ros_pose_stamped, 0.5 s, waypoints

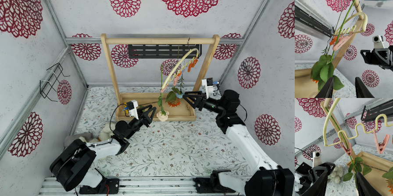R 330 -140 367, 48 88 -1, 77 -43 -48, 50. L 305 30 295, 65 -71 28, -73 -47 50, 37. Camera -122 59 891, 64 -1 -77, -1 -100 0
right_pose: {position: {x: 0.3303, y: -0.1396, z: 0.3670}, orientation: {x: -0.682, y: -0.202, z: -0.498, w: 0.496}}
right_gripper: {position: 0.0502}
left_pose: {position: {x: 0.3055, y: 0.0298, z: 0.2953}, orientation: {x: 0.594, y: -0.085, z: 0.618, w: 0.508}}
left_gripper: {position: 0.0370}

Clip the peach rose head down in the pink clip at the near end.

right_pose: {position: {x: 0.3303, y: -0.1396, z: 0.3670}, orientation: {x: -0.682, y: -0.201, z: -0.499, w: 0.496}}
left_pose: {position: {x: 0.3062, y: 0.0293, z: 0.2933}, orientation: {x: 0.597, y: -0.084, z: 0.616, w: 0.507}}
left_gripper: {position: 0.0368}
